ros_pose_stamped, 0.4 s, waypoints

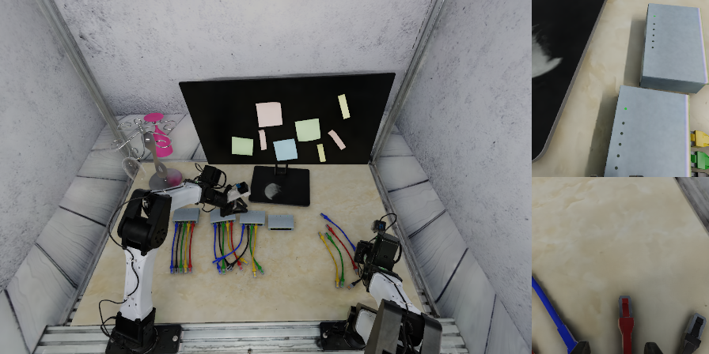R 259 -404 56, 71 -24 -66, -31 -95 2, 30. L 431 35 55, 8 -77 -63, -99 -11 2, 14. Camera -146 -47 877, 67 -1 -74, -1 -100 -1
right_pose: {position: {x: 0.2594, y: -0.4042, z: 0.0558}, orientation: {x: 0.901, y: -0.138, z: 0.406, w: 0.071}}
right_gripper: {position: 0.0304}
left_pose: {position: {x: 0.4315, y: 0.0346, z: 0.0553}, orientation: {x: 0.675, y: -0.598, z: 0.317, w: 0.293}}
left_gripper: {position: 0.0143}

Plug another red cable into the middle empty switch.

right_pose: {position: {x: 0.2511, y: -0.4013, z: 0.0407}, orientation: {x: 0.907, y: -0.126, z: 0.397, w: 0.056}}
right_gripper: {position: 0.0316}
left_pose: {position: {x: 0.4314, y: 0.0345, z: 0.0552}, orientation: {x: 0.677, y: -0.596, z: 0.319, w: 0.290}}
left_gripper: {position: 0.0142}
